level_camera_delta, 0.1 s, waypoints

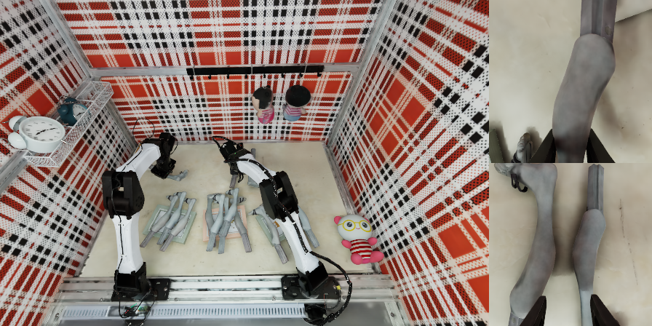R -17 817 639, 15 85 51, 99 -15 -3, 44. L -401 800 595, -29 95 13, 39 -1 92, 26. Camera 876, -1 77 64, 100 2 0

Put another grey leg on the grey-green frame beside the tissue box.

R471504558529515515499 L482483486510447504481
